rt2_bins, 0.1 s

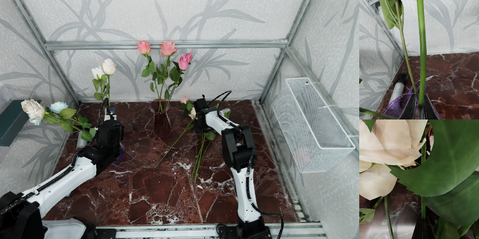R 514 -185 15, 36 -4 -93, -3 -100 4, 2. L 394 247 239, 89 36 -29, 27 -91 -32, 11. Camera -114 -51 882, 63 -1 -78, -2 -100 0

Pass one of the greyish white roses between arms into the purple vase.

0 122 125 137 127 124 125 255 128 128 128 128 128 127 170
